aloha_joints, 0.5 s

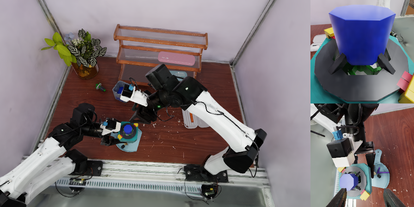R joints 55 86 99 -65 -32 -20, 147 38 321, -11 73 -67, 98 -3 -20, 49. L joints -29 39 29 -27 53 36, 112 84 196, 2 -93 -37, -100 1 -8, 58. Camera -135 -40 883, 51 0 -86, 4 -100 2
[-0.500, 0.679, 0.510, -0.474, 0.927, 0.631, 0.61, 0.951, 1.494, 1.720, -1.138, -0.560, -0.348, 0.51]

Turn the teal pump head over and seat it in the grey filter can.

[-0.847, 0.926, 0.869, -0.822, 0.139, 1.185, 0.18, 0.616, 1.870, 1.847, -1.393, -0.975, -0.498, 0.52]
